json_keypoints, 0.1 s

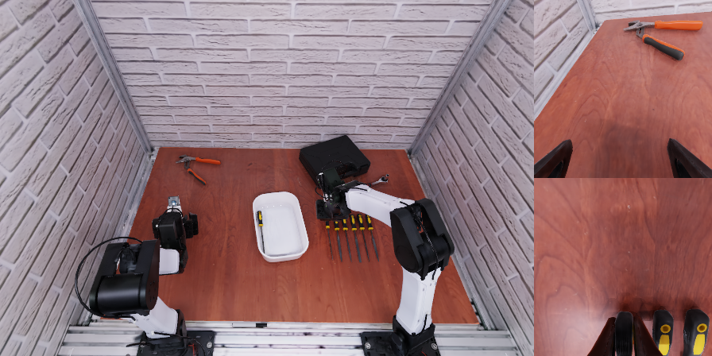R 403 -154 24, 29 1 -96, 0 -100 -1, 14. L 371 373 55, 83 30 -47, 24 -95 -19, 85. Camera -118 66 886, 63 0 -78, 0 -100 1
{"right": {"points": [368.1, -155.4, 139.1, 403.5, -137.3, 24.6, 403.5, -171.1, 24.3]}, "left": {"points": [271.7, 336.8, 112.2, 383.5, 323.1, 45.2, 358.3, 423.3, 65.4]}}

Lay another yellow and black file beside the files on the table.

{"right": {"points": [367.3, -158.7, 134.5, 401.0, -148.5, 19.4, 401.0, -168.5, 19.3]}, "left": {"points": [271.7, 336.9, 112.4, 383.6, 323.3, 45.5, 358.3, 423.5, 65.6]}}
